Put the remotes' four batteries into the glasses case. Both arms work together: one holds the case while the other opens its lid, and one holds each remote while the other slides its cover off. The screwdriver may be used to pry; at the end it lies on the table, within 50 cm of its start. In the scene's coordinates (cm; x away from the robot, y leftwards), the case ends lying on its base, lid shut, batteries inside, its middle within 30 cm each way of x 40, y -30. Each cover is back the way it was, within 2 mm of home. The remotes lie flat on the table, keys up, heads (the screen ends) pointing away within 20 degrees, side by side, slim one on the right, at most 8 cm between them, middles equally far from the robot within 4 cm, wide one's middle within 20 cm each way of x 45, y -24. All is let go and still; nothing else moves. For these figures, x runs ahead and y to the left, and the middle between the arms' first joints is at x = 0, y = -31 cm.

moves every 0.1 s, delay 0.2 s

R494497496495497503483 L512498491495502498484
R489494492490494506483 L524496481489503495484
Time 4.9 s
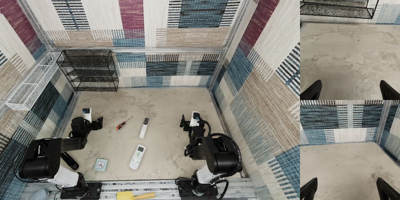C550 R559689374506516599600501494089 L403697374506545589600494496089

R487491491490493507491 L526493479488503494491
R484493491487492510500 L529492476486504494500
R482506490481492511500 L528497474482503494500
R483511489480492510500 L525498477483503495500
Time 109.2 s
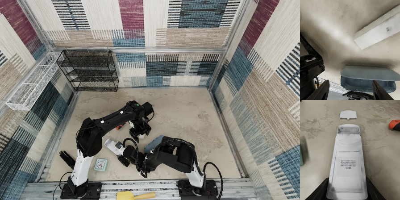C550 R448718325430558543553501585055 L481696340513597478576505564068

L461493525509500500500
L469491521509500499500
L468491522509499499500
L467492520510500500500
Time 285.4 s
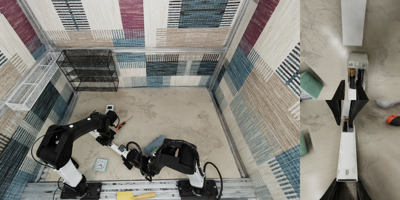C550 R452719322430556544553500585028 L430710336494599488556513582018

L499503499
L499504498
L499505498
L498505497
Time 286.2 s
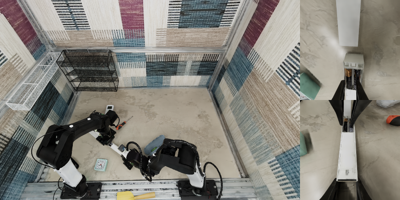C550 R452719322430556544553500585028 L431710337495599490556511582018

L497506494
L497506494
L497506493
L497505494
L497504495
L498503495
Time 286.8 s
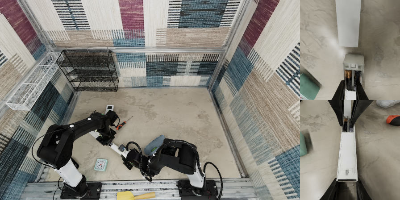C550 R452719322430556544553500585028 L430711337495599490556511582018

L497504493
L496504492
L495506491
L495508491
L495507491497500501500
L496507490497500502500
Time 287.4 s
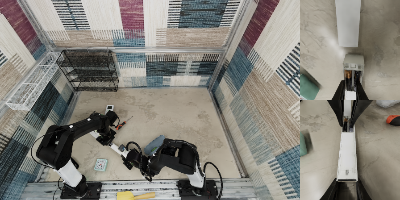C550 R452719322430556544553500585028 L430711337495600491556510582018

L496507490496500502500
L496507490496500502500
L495507491496500502500
L495507491496500502500
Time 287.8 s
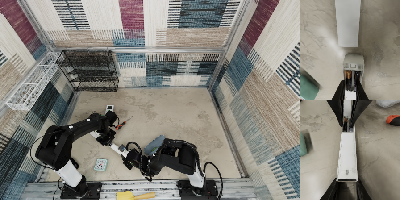C550 R452719322430556544553500585028 L430711337495600491556510582018

L495507491496500502500
L496507491496500502500
L497503491496500502500
L497499492496500502500
L497496493496500502500
L497492494496500502500
L497492494496500502500
L498493495496500502500
L500493501
L501493504
L500495503
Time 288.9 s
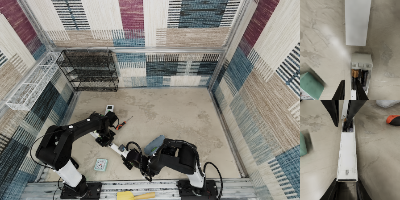C550 R452719322430556544553500585028 L430710334494599487556514582018

L500497502
L499500501
L499502500
L499502500
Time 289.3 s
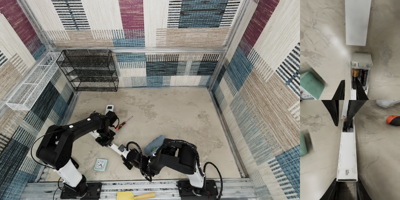C550 R452719322430556544553500585028 L430710334494599487556514582018

L499502500
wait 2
L500501500501500500508
L500501500501500500508
L500500500501500500505
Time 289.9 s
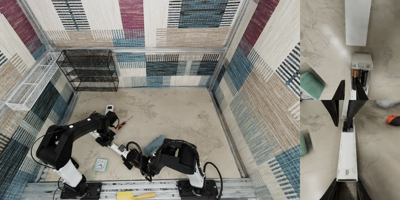C550 R452719322430556544553500585028 L429711334494599487556514582023

hold
L499498500
L499498501
L500498501
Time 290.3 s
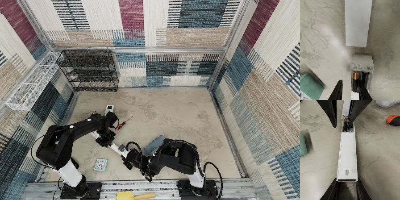C550 R452719322430556544553500585028 L429711334493599488556514582026

L500498500
L500499500
L500501501
L500502500
L500504500
L500504500
L500503500
L501503500
L501503500
L501503500
L500503500
L500503500
L500503500
L502503502
L503502503
L504502505500500499493
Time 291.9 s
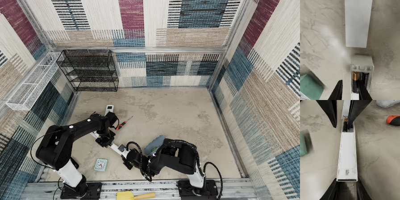C550 R452719322430556544553500585028 L429711335494599488556513582025

L504502506500500499493
L503502505499500500489
L502502504499500500493
L501501502
hold
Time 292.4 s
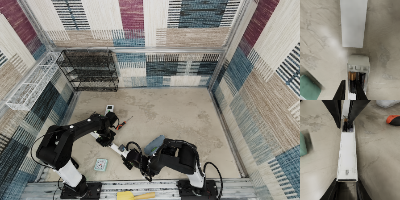C550 R452719322430556544553500585028 L430712336495599490556512582013

hold
hold
hold
hold
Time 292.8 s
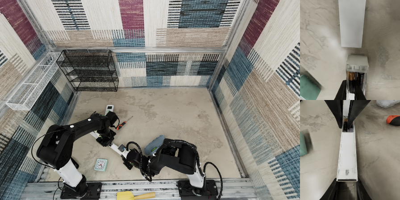C550 R452719322430556544553500585028 L430712336494599489556513582013

hold
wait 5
L501501501500500500494
L501501501500500500494
hold
